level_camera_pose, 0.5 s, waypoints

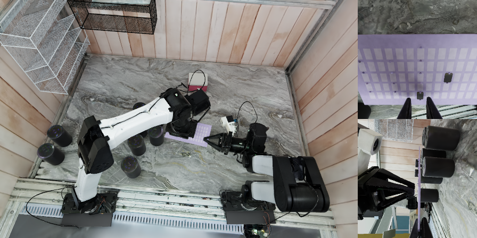R 117 747 332, -97 8 24, 11 99 7, 1. L 25 732 345, 10 99 8, 96 -7 -27, 18. Camera 871, 1 87 49, 100 -1 0
R529687333403508524511599507001 L506683336510599508596493473018

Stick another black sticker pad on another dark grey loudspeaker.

R529687333403508524511599507000 L507686336510599508596493473019
